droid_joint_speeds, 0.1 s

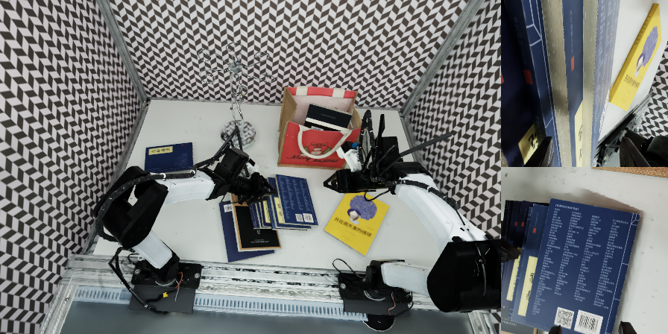R joints 7 70 50 -43 -35 0, 262 -175 149, 28 61 -74, 35 -78 -51, 32. L joints -36 89 42 -1 34 -60, 245 12 87, 11 -78 -62, 14 -60 79, 38. Camera -170 45 867, 55 3 -83, 6 -100 0

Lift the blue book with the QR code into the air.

[0.14, 0.43, -0.56, 0.95, 0.23, 0.56, 0.66, -0.02, 0.02, 0.00, 0.03, -0.01, 0.00, 0.61]
